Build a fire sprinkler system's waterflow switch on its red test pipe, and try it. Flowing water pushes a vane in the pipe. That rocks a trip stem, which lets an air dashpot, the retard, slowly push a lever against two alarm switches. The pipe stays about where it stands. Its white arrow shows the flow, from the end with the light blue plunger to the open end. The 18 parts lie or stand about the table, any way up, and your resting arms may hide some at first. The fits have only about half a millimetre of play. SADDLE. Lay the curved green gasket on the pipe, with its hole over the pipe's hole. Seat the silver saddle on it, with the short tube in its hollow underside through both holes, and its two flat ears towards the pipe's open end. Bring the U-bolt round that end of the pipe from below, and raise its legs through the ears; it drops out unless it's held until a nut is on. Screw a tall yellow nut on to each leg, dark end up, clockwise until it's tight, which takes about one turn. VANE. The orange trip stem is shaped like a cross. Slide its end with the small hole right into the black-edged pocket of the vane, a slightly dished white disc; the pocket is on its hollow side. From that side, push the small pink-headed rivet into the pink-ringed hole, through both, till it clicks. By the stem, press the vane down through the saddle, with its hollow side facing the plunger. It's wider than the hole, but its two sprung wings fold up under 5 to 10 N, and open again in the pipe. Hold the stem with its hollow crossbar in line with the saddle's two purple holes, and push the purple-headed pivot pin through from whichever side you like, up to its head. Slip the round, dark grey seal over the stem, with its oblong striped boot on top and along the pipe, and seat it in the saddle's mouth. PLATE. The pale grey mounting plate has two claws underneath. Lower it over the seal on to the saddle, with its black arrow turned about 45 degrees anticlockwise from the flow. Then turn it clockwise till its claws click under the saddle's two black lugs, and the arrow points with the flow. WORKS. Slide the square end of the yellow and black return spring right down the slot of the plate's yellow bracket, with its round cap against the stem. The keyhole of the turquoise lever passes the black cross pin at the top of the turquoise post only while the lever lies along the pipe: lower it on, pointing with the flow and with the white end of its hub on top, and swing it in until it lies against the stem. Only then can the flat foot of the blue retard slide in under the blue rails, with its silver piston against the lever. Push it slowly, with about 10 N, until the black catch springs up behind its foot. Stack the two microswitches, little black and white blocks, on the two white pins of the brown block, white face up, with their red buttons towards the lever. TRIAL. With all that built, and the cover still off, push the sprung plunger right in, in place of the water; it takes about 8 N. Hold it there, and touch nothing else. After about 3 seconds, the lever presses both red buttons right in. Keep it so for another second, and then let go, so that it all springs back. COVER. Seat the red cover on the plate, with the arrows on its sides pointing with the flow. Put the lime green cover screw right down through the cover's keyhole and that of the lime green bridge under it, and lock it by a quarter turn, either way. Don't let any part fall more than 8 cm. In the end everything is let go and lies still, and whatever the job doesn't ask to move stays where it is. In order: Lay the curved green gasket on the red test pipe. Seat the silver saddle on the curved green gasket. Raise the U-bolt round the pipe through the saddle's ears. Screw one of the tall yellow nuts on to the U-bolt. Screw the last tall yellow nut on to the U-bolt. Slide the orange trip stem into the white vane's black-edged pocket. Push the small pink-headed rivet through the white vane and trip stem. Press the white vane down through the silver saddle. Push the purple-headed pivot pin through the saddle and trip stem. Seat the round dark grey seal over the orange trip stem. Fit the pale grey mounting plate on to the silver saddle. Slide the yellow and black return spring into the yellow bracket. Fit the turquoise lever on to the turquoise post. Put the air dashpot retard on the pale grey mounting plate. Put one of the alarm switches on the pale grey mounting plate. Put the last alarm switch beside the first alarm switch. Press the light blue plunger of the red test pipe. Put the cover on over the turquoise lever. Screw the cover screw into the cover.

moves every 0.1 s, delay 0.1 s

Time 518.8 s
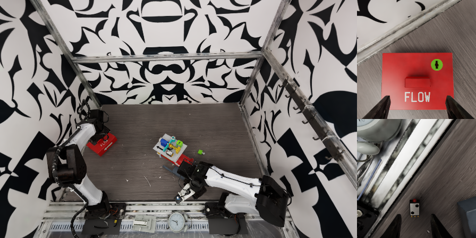C551 R510716305489599493441499581037 L367708382459587526555501583071

R502501499
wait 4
R501506501
R502512502
R503518504
R500518506
